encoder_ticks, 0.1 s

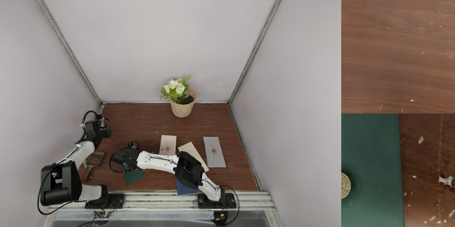R joints 73 126 105 -53 19 48, 189 143 79, 36 12 -92, 36 -93 2, 79. L joints 10 81 45 -4 0 0, 391 373 129, 74 13 -66, 17 -99 0, 0. Camera -107 -60 903, 63 0 -77, 0 -100 -1
2877,3477,3246,1449,2264,2594,79,2157,2968,2555,2000,2044,2046,0

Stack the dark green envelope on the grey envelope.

2905,3578,3383,1381,2284,2603,80,2157,2968,2555,2000,2044,2046,0
